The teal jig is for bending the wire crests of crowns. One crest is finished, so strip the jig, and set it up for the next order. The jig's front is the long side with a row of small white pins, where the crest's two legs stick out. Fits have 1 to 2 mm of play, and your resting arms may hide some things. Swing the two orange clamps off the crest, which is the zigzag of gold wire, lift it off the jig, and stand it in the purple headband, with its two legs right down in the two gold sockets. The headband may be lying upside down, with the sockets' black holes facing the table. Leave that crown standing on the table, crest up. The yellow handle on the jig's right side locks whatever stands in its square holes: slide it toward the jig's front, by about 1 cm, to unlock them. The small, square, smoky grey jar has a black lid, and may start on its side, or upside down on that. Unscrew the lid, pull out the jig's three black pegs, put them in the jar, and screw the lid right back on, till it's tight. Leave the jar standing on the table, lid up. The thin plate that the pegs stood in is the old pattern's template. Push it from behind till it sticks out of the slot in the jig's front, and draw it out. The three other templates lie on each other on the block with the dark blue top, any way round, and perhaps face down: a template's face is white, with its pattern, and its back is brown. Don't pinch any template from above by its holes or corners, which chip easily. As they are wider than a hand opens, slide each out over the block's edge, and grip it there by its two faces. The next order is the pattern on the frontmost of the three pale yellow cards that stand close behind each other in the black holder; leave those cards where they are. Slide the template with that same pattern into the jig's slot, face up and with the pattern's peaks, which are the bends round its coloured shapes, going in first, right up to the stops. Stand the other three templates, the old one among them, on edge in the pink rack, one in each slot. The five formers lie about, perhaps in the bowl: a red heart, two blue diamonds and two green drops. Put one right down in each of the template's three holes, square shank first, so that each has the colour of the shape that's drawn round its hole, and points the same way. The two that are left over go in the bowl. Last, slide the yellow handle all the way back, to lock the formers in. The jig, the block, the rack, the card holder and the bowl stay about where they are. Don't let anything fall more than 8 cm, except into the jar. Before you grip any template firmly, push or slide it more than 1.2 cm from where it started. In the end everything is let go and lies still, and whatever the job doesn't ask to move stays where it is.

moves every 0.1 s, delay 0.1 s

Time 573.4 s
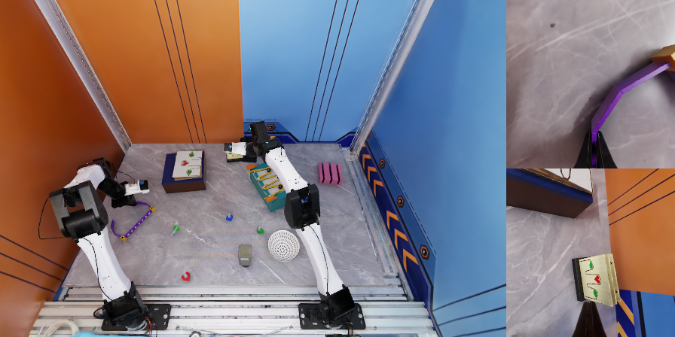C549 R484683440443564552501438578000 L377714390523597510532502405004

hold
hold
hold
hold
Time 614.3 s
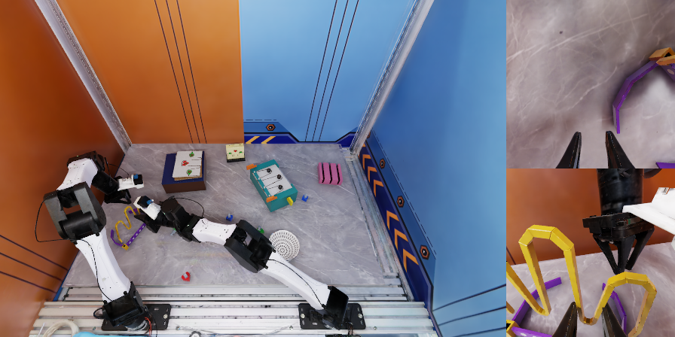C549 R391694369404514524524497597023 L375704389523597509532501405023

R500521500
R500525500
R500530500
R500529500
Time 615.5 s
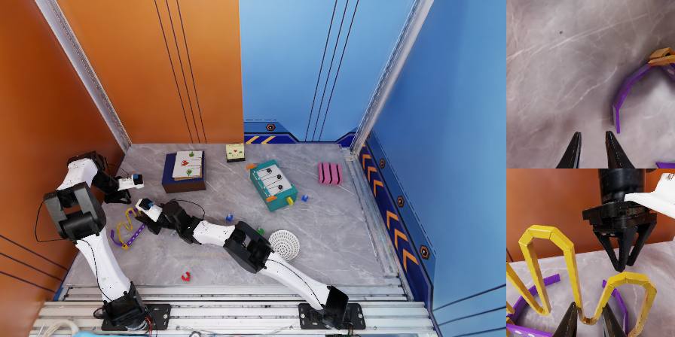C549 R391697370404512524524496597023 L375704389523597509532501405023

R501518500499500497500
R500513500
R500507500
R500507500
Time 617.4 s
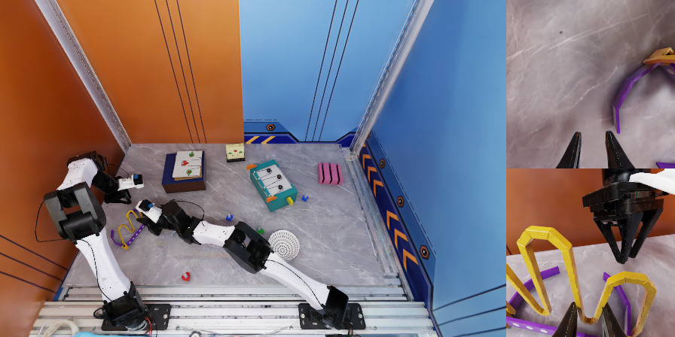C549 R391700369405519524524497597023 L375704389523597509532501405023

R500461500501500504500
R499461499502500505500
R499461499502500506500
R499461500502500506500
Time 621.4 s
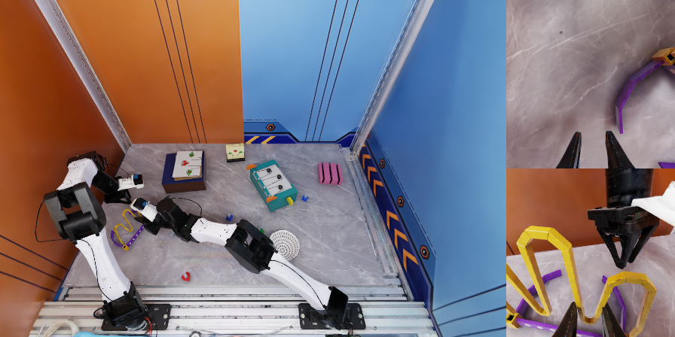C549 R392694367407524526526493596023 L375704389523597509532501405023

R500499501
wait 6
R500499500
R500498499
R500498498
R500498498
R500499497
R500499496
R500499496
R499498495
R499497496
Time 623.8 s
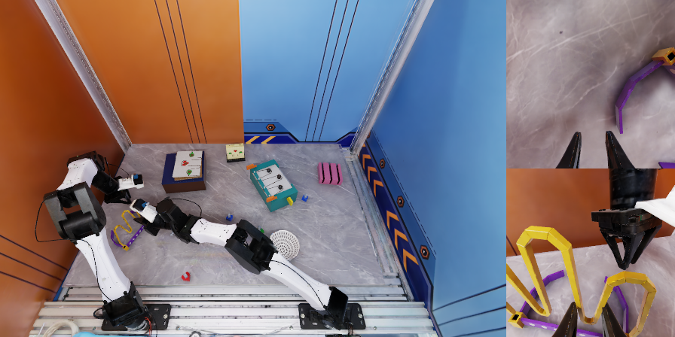C549 R392694366406523526525493597023 L375704389523597509532501405023

hold
R500502500
R500503500
R500505500
R500506499500499500500
R500508499
R500509499
R500511499
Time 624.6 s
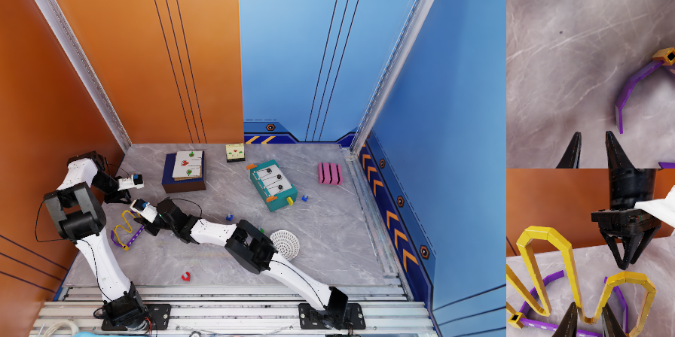C549 R392694366406523526525493597023 L375704389523597509532501405023

R500513499
R500514499
R500514499
R500514499
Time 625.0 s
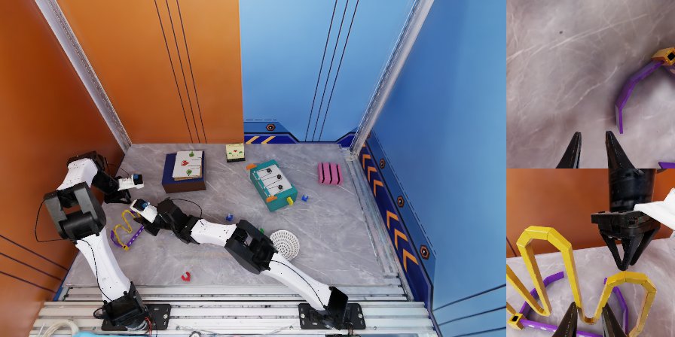C549 R392693366406522526525493596023 L375704389523597509532501405023

R500515499
R500515499
R500515499
R501514500
R501514500
R501514500
R501514500
R501513500
R501512500
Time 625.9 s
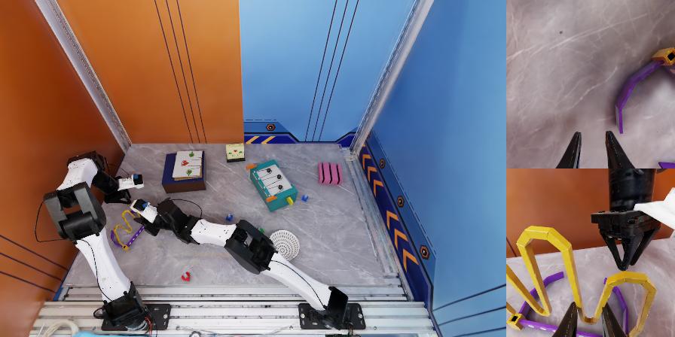C549 R392695366406523526525493597023 L375704389523597509532501405023

R500507500
hold
hold
R500497500
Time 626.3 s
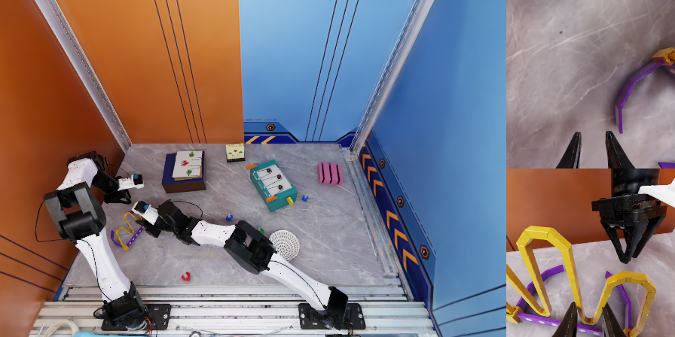C549 R392697366406524526525493597023 L375704389523597509532501405023

R500497500
R499497500
R499497500
R499497499
R499497500
R500497500
R500497500
R499499500
R499500500
R499502500
R499504501
R500506501
R500507501
R499507500
R499507500
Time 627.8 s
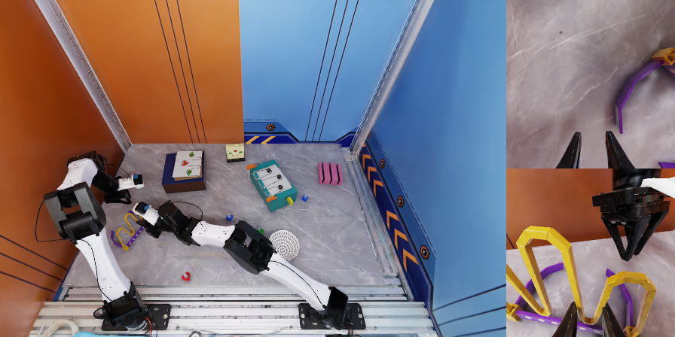C549 R393699366406524526525494597023 L375704389523597509532501405023

R499505501
R499503501
R500502501
R499502501
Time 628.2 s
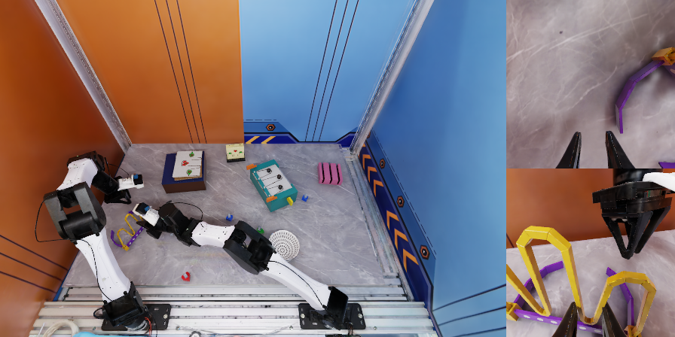C549 R392700366406524526525494597023 L375704389523597509532501405023

R499502501
R499502500
R500502501
R500502501
R500502500
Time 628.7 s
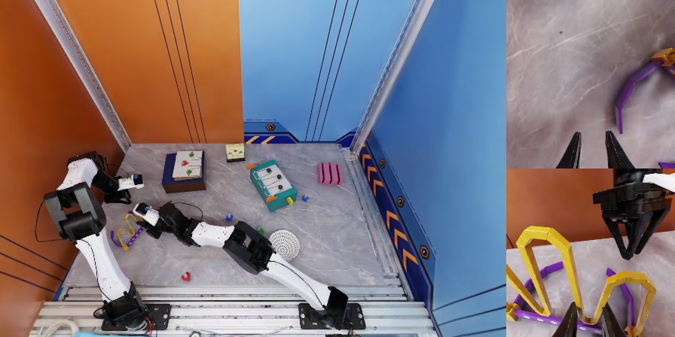C549 R392700366406523526525493597023 L375704389523597509532501405023

hold
R500502501
R501502501
R501502501
R501502500
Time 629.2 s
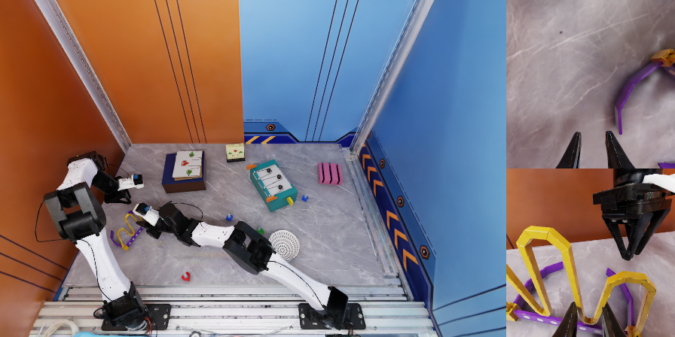C549 R392700366406523526525493597023 L375704389523597509532501405023

R501502500
R500497500501500501514 L503499500500499499500
R499493501502500503514 L504499499499497498500
R505492499502500503509 L512486497500495496500
R511491498 L519473495502493495500
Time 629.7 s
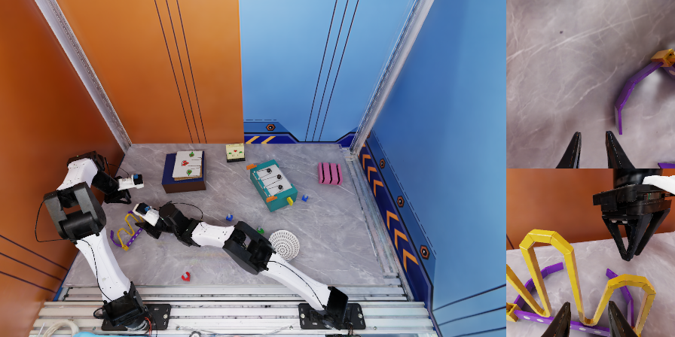C549 R392699366406521526525493597035 L375704389523597508533500406023

R513494497 L520471494503494495500
R513481496 L522460492506493496500
R511458497503500506500 L526454493508493496500
R512448498504500507500 L529453492509492495500
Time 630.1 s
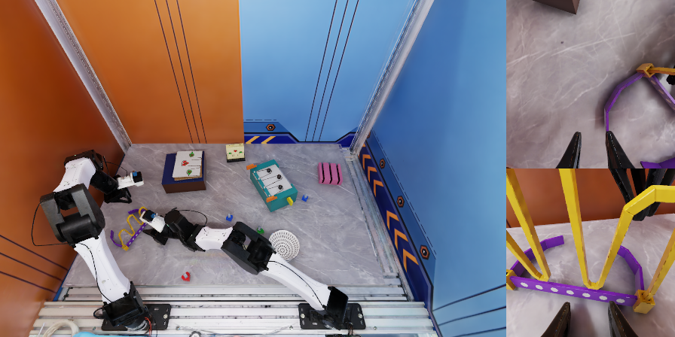C549 R397710363407528525524494597035 L380696386526596512540501408023

R515450500503501506500 L531454490509491494500
R518455502503502505500 L533457488509490493500
R521461504502504504500 L533459487509489493500
R515464505502503504500 L525470493507492495500
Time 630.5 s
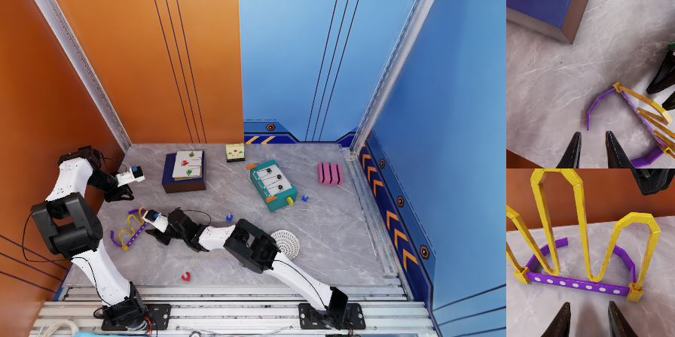C549 R402706362408528525525494597035 L389684381528594521548505412023

R521461505502505503500 L525470494508492495500
R528457505501506502500 L527471493509491494500
R537453506501508500500 L532468488509489494500
R540448508501509501500 L535462487511488494500
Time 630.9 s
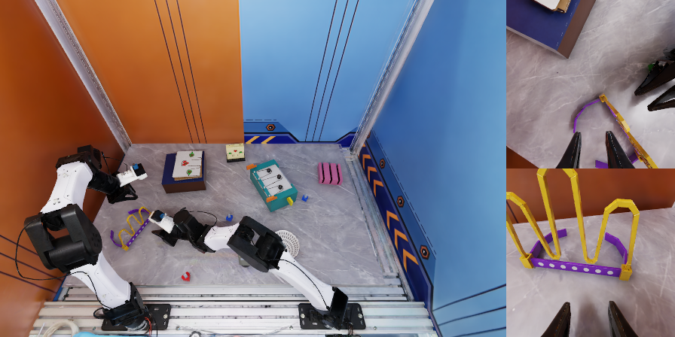C549 R410705361410533528528495596035 L396677376530592527555506417023

R543450508501509500500 L535461489512487494500
R545456506500509498500 L534466488512486493500
R546462505499509497500 L532470489512484493500
R547466504498510496500 L531472490512483493500
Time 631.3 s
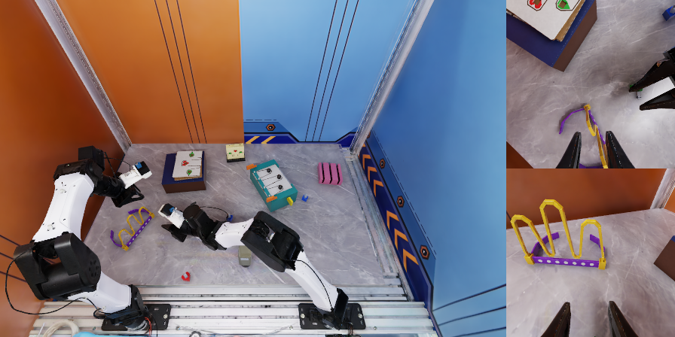C549 R423694362413535534535494594035 L407667370530587539565511425023

R548469503498510495500 L530471491513483494500
R549471502497510495500 L529473490513483495540
R550472502497509495500 L528476489514483495540
R551474501497509494500 L527478489514483495525
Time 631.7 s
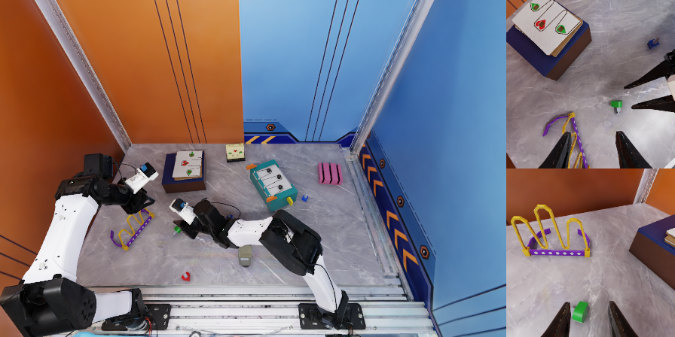C549 R436688363418540540541493591035 L420661363529582550574514434062

R552475500496509494500 L525480492514484496506
R552477499496509494500 L522481495514485496500
R552479498496509493500 L520483497514485496500
R552481498496509493500 L517485498514485495500
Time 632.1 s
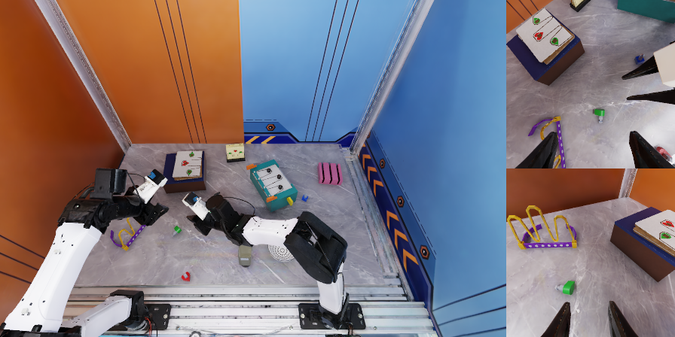C549 R450680363423545546548493588035 L430658356527577558580516442068

R553482497496509493500 L516484500514485495500
R554483496496509492500 L514483501514485494500
R553482496497509493500 L514483503514486494500
R551480497497509494500 L513484503514486494500
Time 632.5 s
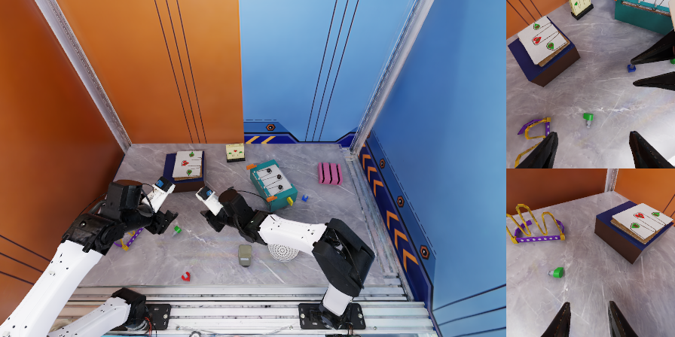C549 R463673364429549551554492584035 L438658351526572564583517448068

R551480497498508495500 L513484503514486493500
R538489497498506496500 L506484507513487494500
R537488496498506496500 L507483507513487493500
R537486496498506496500 L510483505514487492500
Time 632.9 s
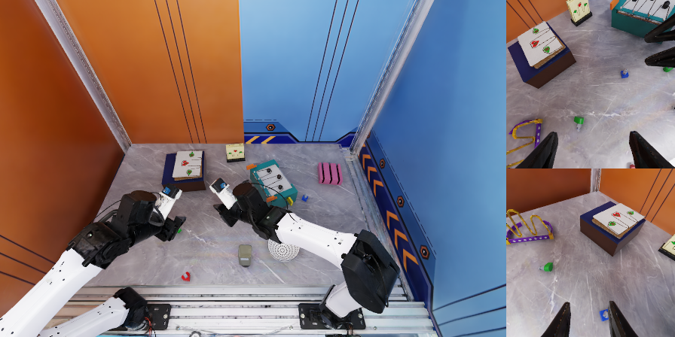C549 R474665364433550555560492580035 L443658348523568570587518454068

R539484497499507497500 L513484502514488492500
R537480498501507498500 L517485500514486490500
R533481498501506498500 L519485499515484488500
R525490497500504498500 L524488496516482485500
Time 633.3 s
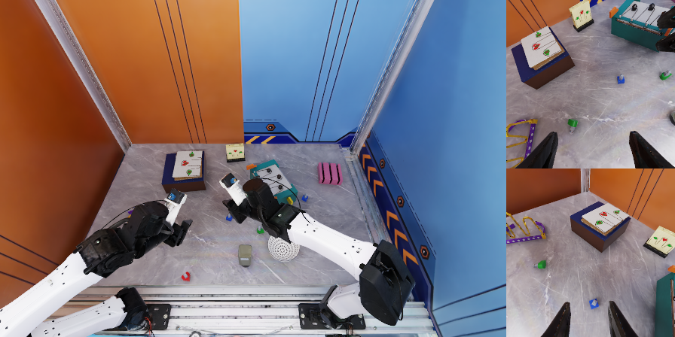C549 R482660365436550559564491576035 L450658344523563574589518458068

R518495497499503498500 L525491496516479483500
R511497496 L525494495516478482500
R509496496 L525496494515478482500
R508495497 L521496495514480483500
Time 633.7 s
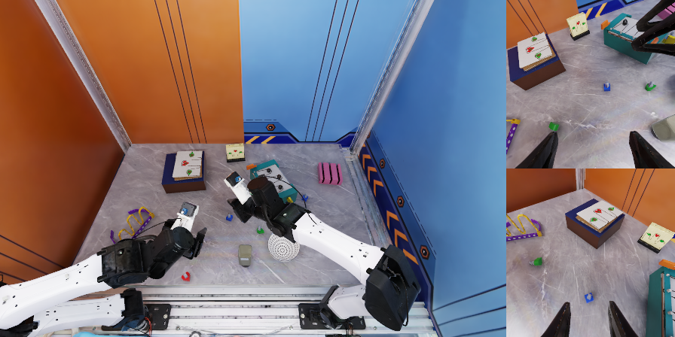C549 R485660365438552559565491576035 L462662338521555581593514466068

R508494497 L520498494513483484500
R507494498 L521502492513485486500
R505496499 L525507489512487488500
R503500499 L517503494510489490500
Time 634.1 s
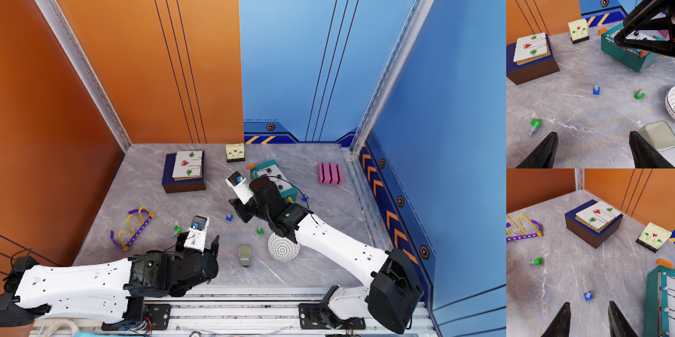C549 R486658364438551560565490575035 L471667333517548586596510475068

R502503500 L517503494511489490500
R501503500 L519502492512489489500
R500502500 L520502491512490491500
R500502499 L522505489512490491500
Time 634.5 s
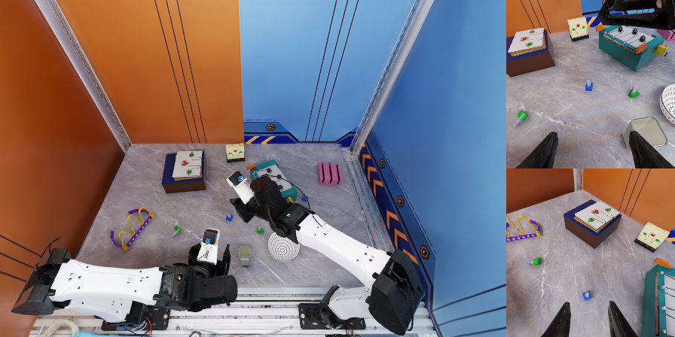C549 R487658365439551560566490575035 L478674328513545589598509481068

R500502499 L521504489513490490500
R500502499 L517500492512492491500
L517504492512492492500
L519505492512492491500
